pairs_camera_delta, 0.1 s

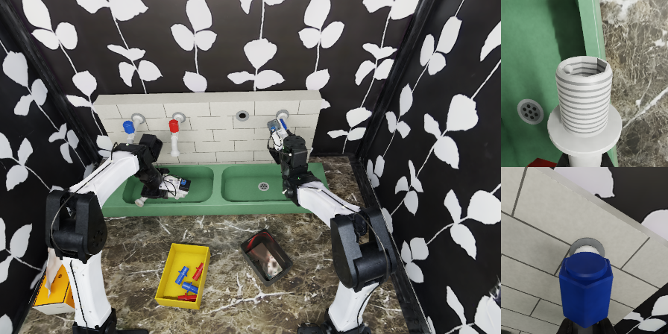R 113 -104 893, 0 -67 74, 87 -36 -32, 21. L -292 92 948, 13 53 84, -13 85 -51, 18. Camera 889, 0 -67 -74

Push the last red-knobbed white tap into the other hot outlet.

R: position x=-1 y=-4 z=+6 rotation rx=-0.2 ry=-6.7 rz=+4.7 grip=-21 | L: position x=+33 y=+5 z=-37 rotation rx=-2.2 ry=+3.8 rz=-7.4 grip=-18
